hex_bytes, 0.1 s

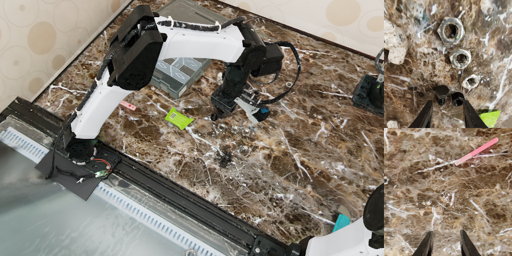R 427 548 347, 20 91 36, 88 0 -47, 31. L 95 655 392, -9 99 -9, -61 -13 -78, 36. Camera 696, 0 89 45, 100 0 0

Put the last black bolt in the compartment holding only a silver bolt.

800800800800800800A9D8077F78247FF809804983
